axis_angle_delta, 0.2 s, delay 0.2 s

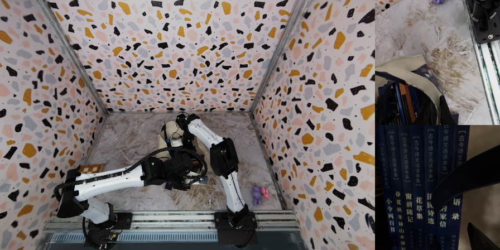R 324 -48 110, -19 20 -96, 97 18 -16, 82. L 135 -93 207, 19 -56 -80, -94 14 -32, 8. Camera -122 -67 895, 64 -1 -77, 0 -100 0

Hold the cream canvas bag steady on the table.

right position: -1.2 -0.2 0.5; rotation: 0.08 1.00 0.00 2.3; gripper: 8.3
left position: 0.0 0.0 0.0; rotation: 0.31 0.20 -0.93 0.1; gripper: 0.0
